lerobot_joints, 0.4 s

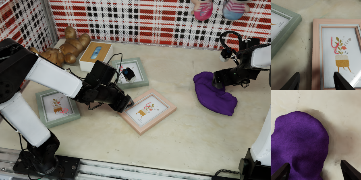R joints -2 106 64 -18 -14 -21, 438 -286 58, 50 22 -84, 38 -92 -1, 85. L joints -33 82 27 11 6 6, 282 97 56, 53 -48 -70, -67 -74 0, 53. Camera -307 -22 694, 71 10 -70, 14 -99 0
{"right_j1.pos": -2.1, "right_j2.pos": 105.6, "right_j3.pos": 63.8, "right_j4.pos": -17.7, "right_j5.pos": -14.1, "right_j6.pos": -21.3, "right_grip.pos": 91, "left_j1.pos": -32.6, "left_j2.pos": 81.6, "left_j3.pos": 26.9, "left_j4.pos": 10.5, "left_j5.pos": 6.3, "left_j6.pos": 6.2, "left_grip.pos": 56}

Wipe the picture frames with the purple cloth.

{"right_j1.pos": -2.1, "right_j2.pos": 105.6, "right_j3.pos": 63.8, "right_j4.pos": -17.7, "right_j5.pos": -14.1, "right_j6.pos": -21.3, "right_grip.pos": 90, "left_j1.pos": -32.9, "left_j2.pos": 86.6, "left_j3.pos": 26.6, "left_j4.pos": 15.1, "left_j5.pos": 6.1, "left_j6.pos": 6.2, "left_grip.pos": 56}
